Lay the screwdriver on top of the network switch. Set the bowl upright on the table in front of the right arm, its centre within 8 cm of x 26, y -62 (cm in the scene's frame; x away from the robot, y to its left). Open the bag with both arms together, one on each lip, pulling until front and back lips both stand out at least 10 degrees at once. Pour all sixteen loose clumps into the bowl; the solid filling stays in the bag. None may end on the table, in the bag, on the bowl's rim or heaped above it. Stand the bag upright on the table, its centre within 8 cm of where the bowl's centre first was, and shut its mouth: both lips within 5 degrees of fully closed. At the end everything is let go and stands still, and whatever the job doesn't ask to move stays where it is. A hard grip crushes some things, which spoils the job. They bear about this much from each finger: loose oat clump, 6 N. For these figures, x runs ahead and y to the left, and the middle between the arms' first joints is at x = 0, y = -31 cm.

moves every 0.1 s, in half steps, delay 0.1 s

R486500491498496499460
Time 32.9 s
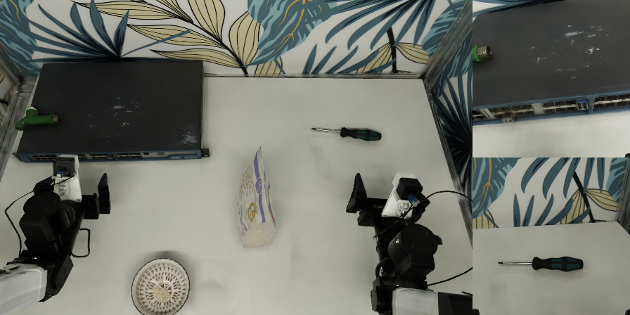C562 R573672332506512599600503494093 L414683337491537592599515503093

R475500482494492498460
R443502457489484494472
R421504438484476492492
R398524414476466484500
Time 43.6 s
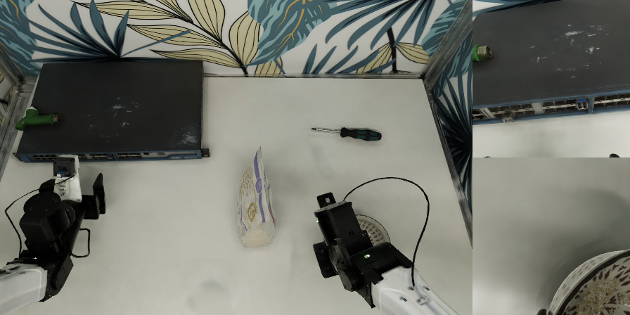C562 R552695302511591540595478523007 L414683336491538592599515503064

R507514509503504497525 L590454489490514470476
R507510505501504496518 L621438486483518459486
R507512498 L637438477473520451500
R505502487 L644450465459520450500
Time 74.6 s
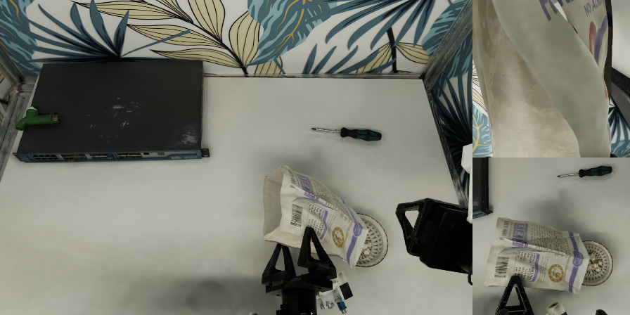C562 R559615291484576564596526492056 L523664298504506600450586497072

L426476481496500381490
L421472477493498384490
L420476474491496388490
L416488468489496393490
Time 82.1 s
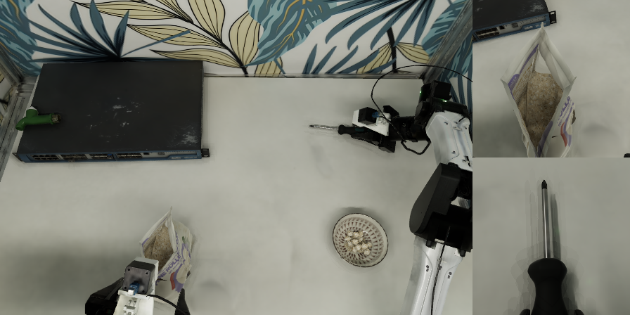C562 R572700377431563534518469593028 L466650273506562579598511484092

R502446494 L493510497491498507500
R507450498 L494508498493498506500
R509460499 L496504499
R507468498
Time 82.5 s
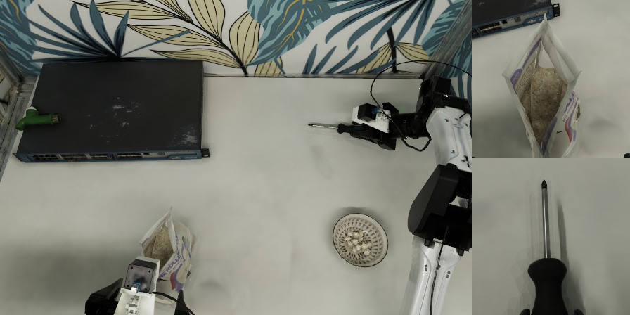C562 R571697376430564532517471594028 L465651273503564577598514484092

R509470499
R508470501
R510470502
R509472504
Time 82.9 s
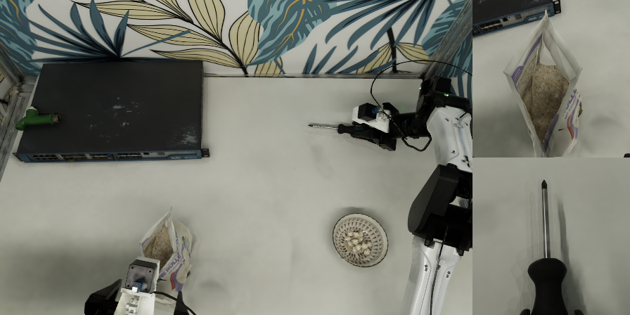C562 R571697376430564531517473595028 L465651272503565576598514484092

R507474503
R504480501
R502484501
R502484501
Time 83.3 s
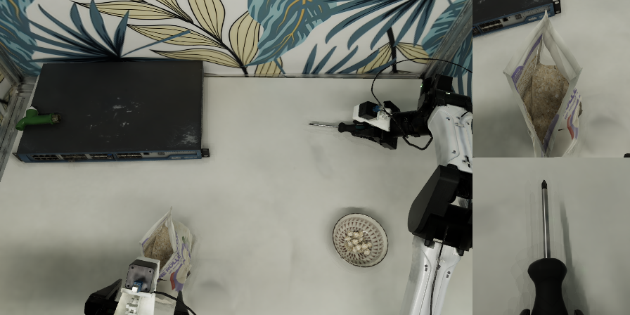C562 R571696376431565532517472595028 L465651272503565576598514484092

R501484503
R501484503
R501484503
R501486503
R501486503
R502490501
R500496500
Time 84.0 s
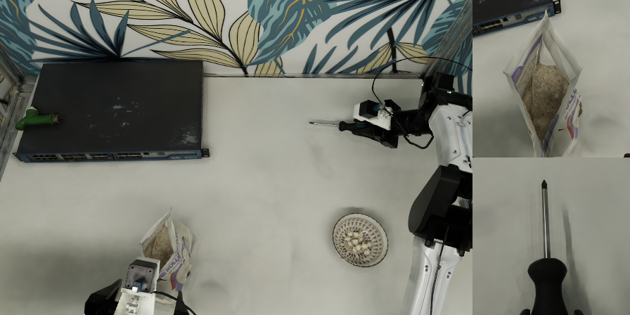C562 R572694376431565532517471594028 L465651272503565576598514484092

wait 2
R500506500
R500504500
R501504498
R500506500
R500504500
R485502499496502499490 L500502511
R470500499494502498490 L500502522500498500500
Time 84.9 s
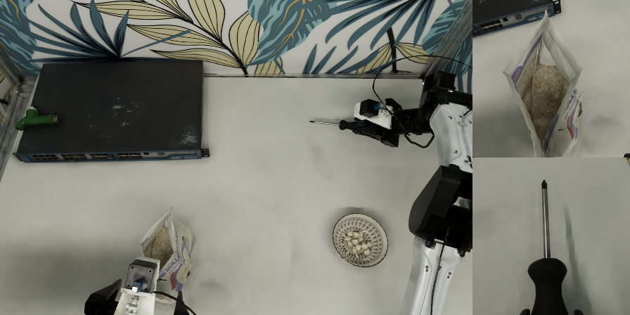C562 R572694376431565533517471594028 L465651273503565576598514485092

R434492500486504497490 L501506543500496500500
R401478507482506495490 L502510556501496503500
R362470508479510494490 L506514564
R342468504474516495490 L511520562499506504500
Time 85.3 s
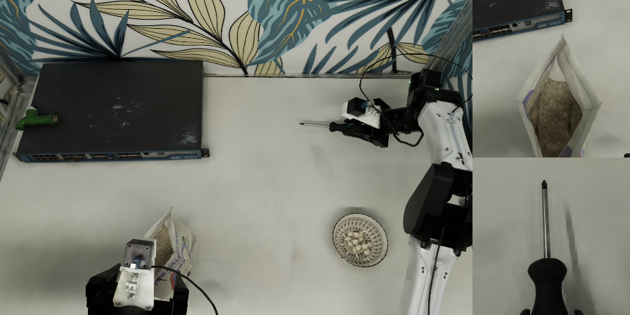C562 R562693375432568528517478596028 L463651281498564577599513492092

R338472503473524492490 L515524557497510503500
R345474508476532491490 L519522550497512503500
R353482511479538492490 L521520536497514503500
R356484514483544494490 L519520524497514503500
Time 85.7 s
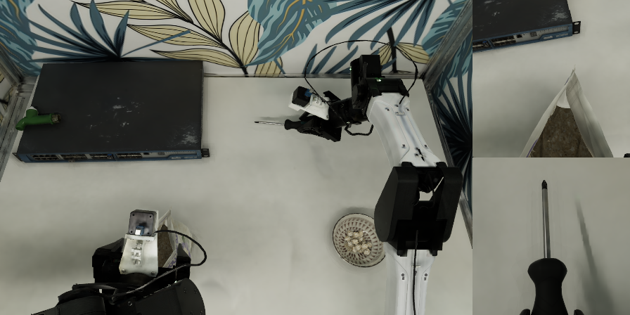C562 R533688373437574522520489597028 L463652291496563577599513495092

R356486520489550496490 L517520511497512503460
R353484528496552500490 L514518503495510502460
R349484533502556505490 L510518497495510502460
R347482536507560511490 L508516497497508503460
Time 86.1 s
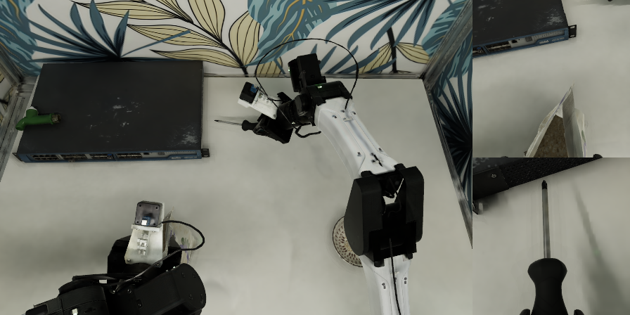C562 R507687371443579525536496593028 L464653293497564577599514492049

R348484541512562519490 L508514497497506501464
R346484544516564525490 L508512497497506501483
R355498544517562530490 L507514494496506500500
R366514543516558532490 L507516492494506500500
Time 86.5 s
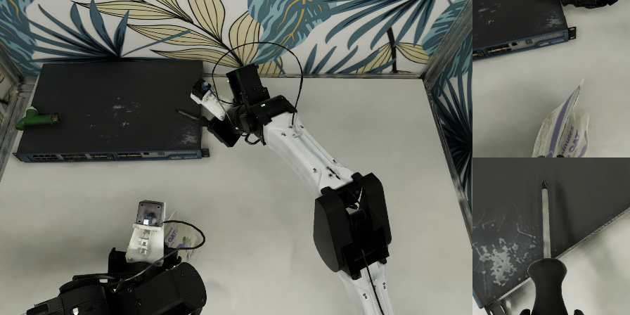C562 R481684371446575539556496583028 L465652294498563578598515491009

R396538544515550529490 L505516493494504500500
R424550544512542526490 L505516493494504500500
R460546545512532519490 L503516493494502500500
R480538542511524515490 L503514493494502500500
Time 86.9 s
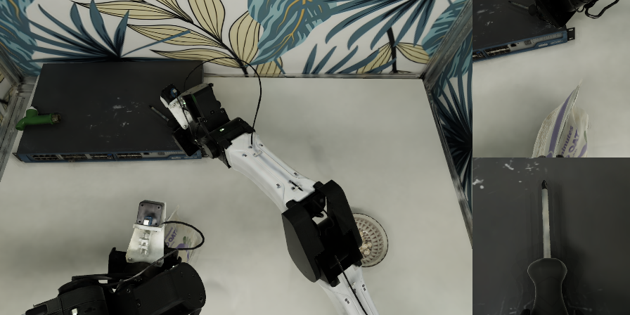C562 R463689370448569551570500572028 L465652294498562578598515491008

R493532540513518511490 L503514493494502500528
R495540530508512507490 L503516493494502500528
R495546524507510505520 L502512494495502502516
R496544522505508504520
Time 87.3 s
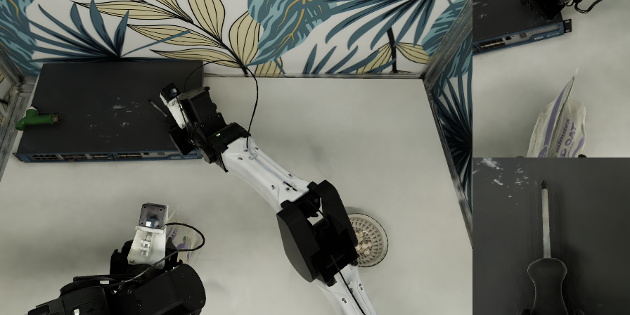C562 R462689373448565556574501568028 L465655293500565576598514488035

R497540520505508504517 L500480494
R498544516504506501500 L501466485
R499542513502506501500 L501438470
R503538510500506500500 L501416458
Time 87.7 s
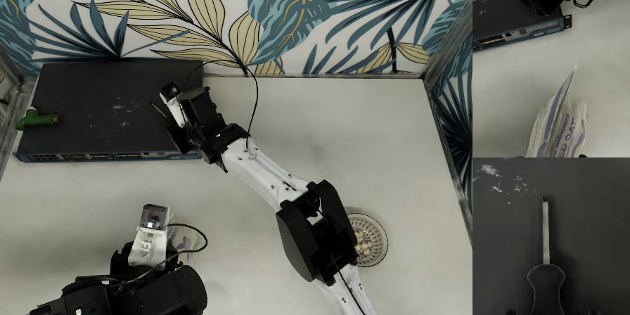C562 R462688374447563557574501567046 L466654292499566575598515488035

R511518500 L493420461504496500500
R515494493 L483436472506492502500
R523456483 L475464488506490507500
R533418474504506501500 L477476498508492507500
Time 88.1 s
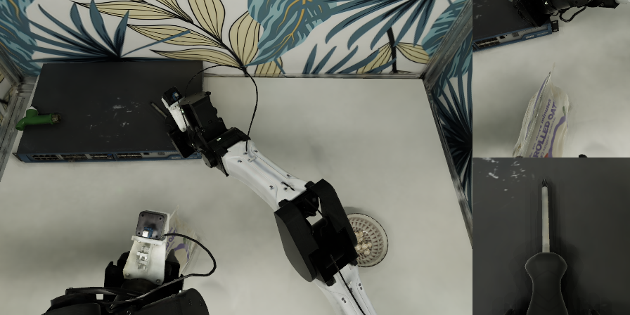C562 R463692372448564556574501567046 L468644285503567574598511486035

R536394473506506502500 L481482504509494505500
R532376478509504505500 L487478506509496504500
R525392486509504505500 L491478507510496502500
R521426489505504504500 L491478507510496502500
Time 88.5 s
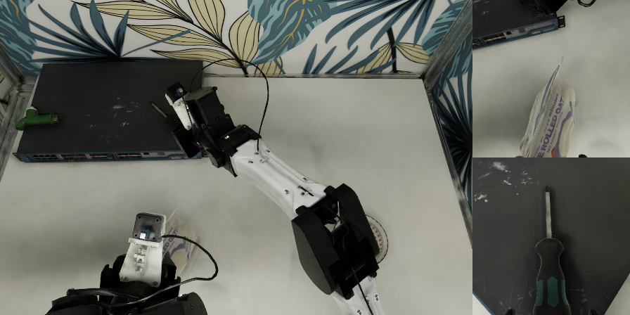C562 R467679367448564557575501567046 L467644284500568573598514487036

R517468496 L493480506509498499500
R513494499 L496486505506498500500
R510498502 L497492503
R507494503 L499494502
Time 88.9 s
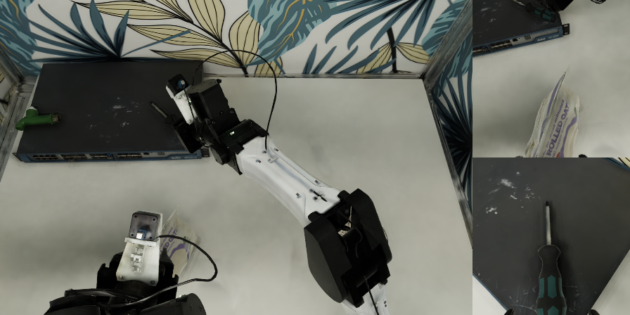C562 R469673366448563558575501567046 L466642285498565576598515489036

R507492505
R505490504
R505488504
R503488503
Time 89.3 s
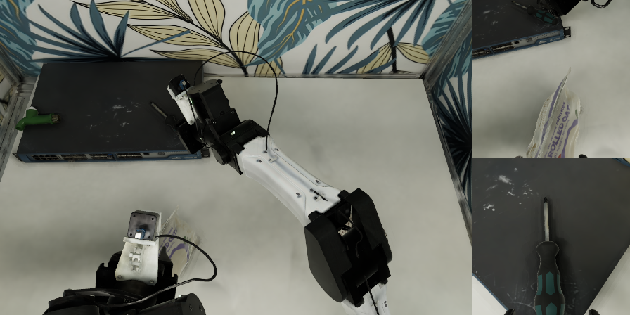C562 R469674366449564557575501566046 L466641285498564576598515490036

R501488503
R499486502
R499488502
R499492502
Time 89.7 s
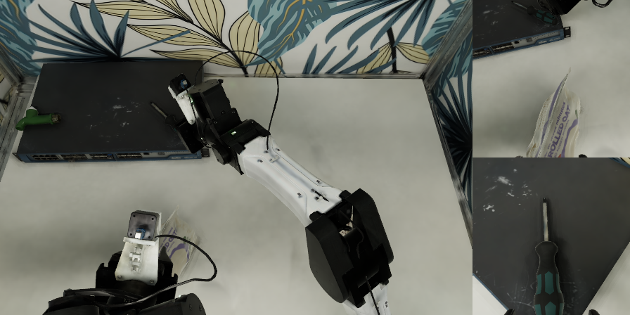C562 R470673366449564558575501566046 L466641285498564576598515490036

R497496501
hold
hold
hold
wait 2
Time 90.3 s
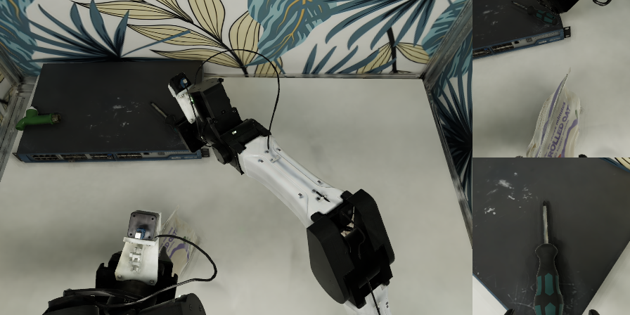C562 R470672366448563558575501566046 L466641285498564577598515490036

hold
hold
hold
hold
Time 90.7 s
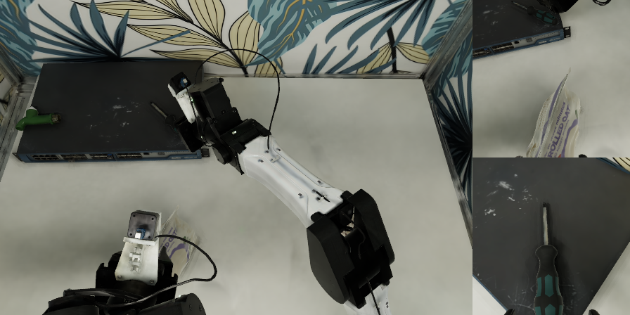C562 R469672366448563558575501566046 L466641285498564577598515490036

hold
hold
hold
hold
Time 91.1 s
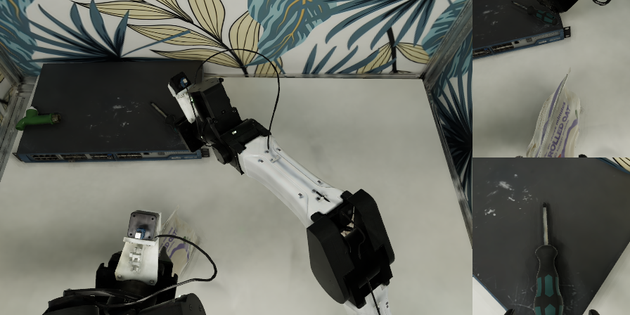C562 R469672366448563558575501566046 L466641285498564577598515490036

done
